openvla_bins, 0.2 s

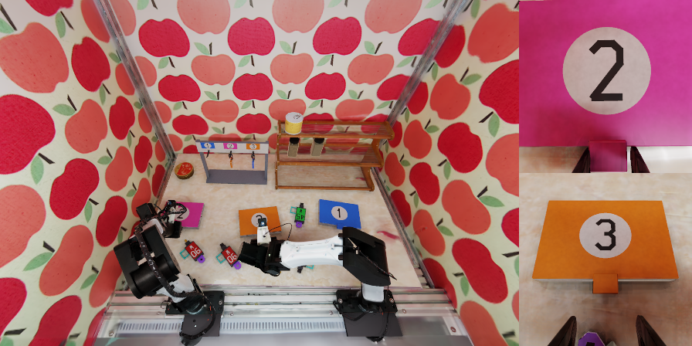R 14 271 848, -8 -8 99, 99 -10 7, 51. L -362 241 920, 4 21 98, 100 3 -5, 30. Camera 889, 0 -64 -77

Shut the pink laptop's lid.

128 128 128 128 128 128 139 128 127 128 129 128 128 79
